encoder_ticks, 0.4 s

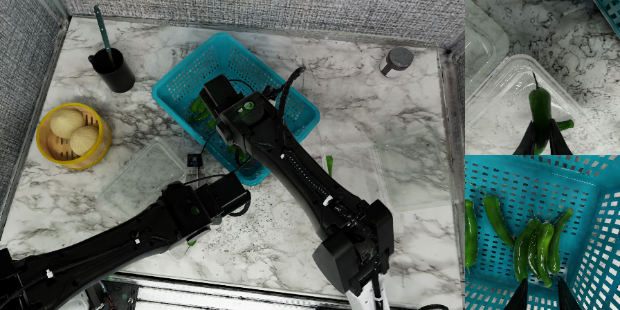R joints 41 134 122 -71 14 64, 392 -15 81, 25 -10 -96, -41 -91 -1, 30. L joints -51 98 64 -51 -13 -60, 226 87 54, 23 9 -97, 17 -98 -5, 14. Camera 148 -3 756, 28 3 -96, 11 -99 0
2511,3571,3435,1245,2207,2780,30,1463,3166,2775,1464,1896,1364,14

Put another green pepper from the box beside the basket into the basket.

2311,3278,3152,1392,2011,2352,29,1498,3006,2782,1393,1900,1486,11
